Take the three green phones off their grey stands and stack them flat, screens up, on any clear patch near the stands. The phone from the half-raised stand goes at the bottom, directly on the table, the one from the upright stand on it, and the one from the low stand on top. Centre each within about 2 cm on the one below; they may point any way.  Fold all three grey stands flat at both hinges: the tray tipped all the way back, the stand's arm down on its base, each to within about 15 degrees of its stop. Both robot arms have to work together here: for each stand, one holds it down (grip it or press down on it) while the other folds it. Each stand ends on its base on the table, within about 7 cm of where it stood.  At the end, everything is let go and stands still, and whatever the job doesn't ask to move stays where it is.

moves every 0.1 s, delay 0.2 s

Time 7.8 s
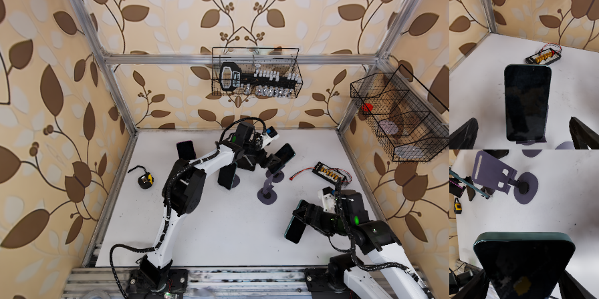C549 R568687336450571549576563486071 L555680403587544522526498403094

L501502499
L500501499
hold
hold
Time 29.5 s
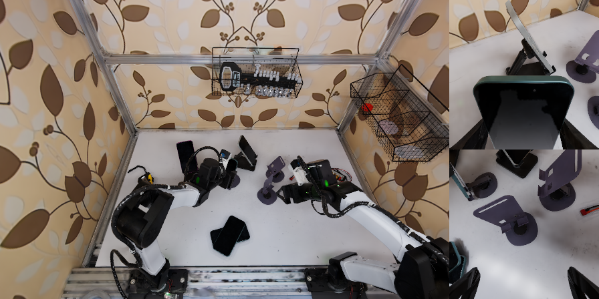C549 R562690364462578549591522535093 L506691393548548574584499446071

L491494460487508515490
L491503449483511520490
L491506441480513524490
L489506436478513526490
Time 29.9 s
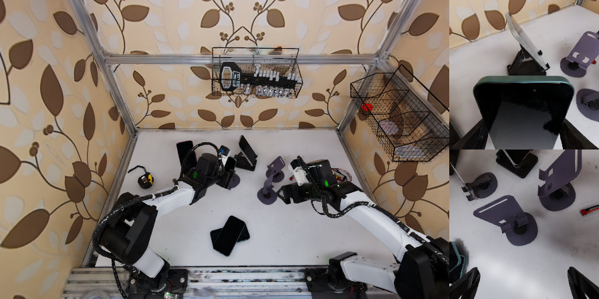C549 R562690364462578549591522535093 L504686386546556569583501444071

L487510433475513529490
L483515430473513531490
L482524425471513534490
L481533422468513536490
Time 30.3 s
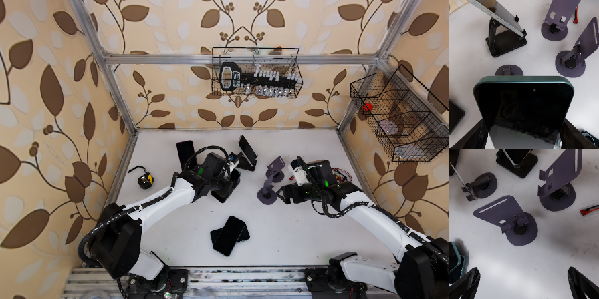C549 R562690364462578549591522535093 L505684369540577550573506432071

L484544423467513537490
L485548425468511536490
L485544435472508532490
L486538444476507527490
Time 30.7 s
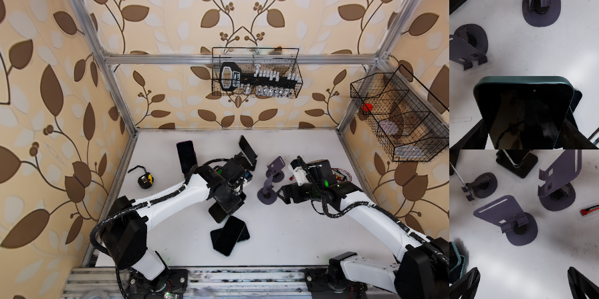C549 R562690364462578549591522535093 L507691349521595522559506419071

L488527459482504521490
L489520468486503516490
L488511478490501511490
L486506483492500509490
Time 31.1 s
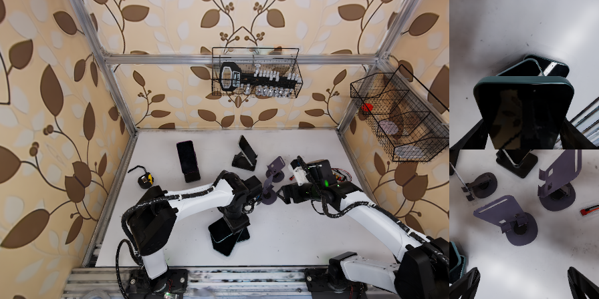C549 R562690364462578549591522535093 L509702336500600502550502414071

L484503486493499508490
L483502487493500508490
L483503486493500508490
L483503486494500508490
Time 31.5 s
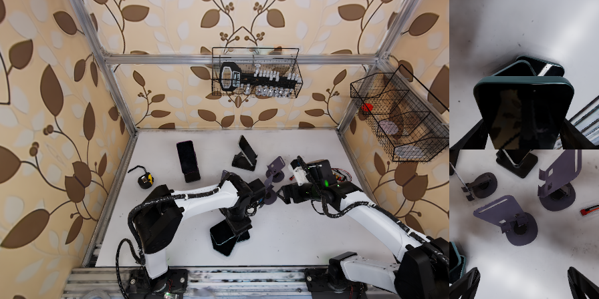C549 R562690364462578549591522535093 L510703334498600501549501413071

L484503488494500507490
L487502490495500506490
L490502492497500505490
L493502495498500503490
